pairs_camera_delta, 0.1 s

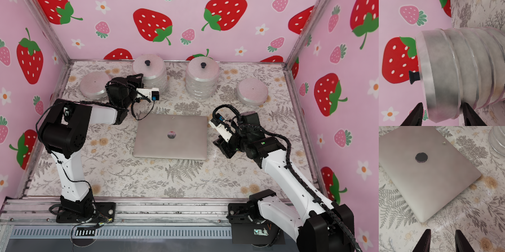R 108 53 853, -50 -2 87, 68 -63 37, 30. L -212 -199 1005, 28 -65 71, -11 71 70, 49. Camera 891, 2 -50 -87

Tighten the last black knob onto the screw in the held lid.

R: grip=-1 | L: position x=+0 y=-1 z=-1 rotation rx=+0.4 ry=+0.0 rz=+0.0 grip=+17
